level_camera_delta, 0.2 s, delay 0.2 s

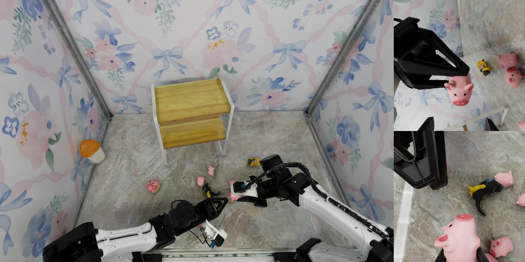R 147 773 286, -69 72 6, -4 -12 99, 22. L 76 753 254, 84 25 48, -35 93 11, 48. Camera 907, -1 79 61, 100 2 0

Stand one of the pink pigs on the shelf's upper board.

R500500500500500500495 L526503517497500496499
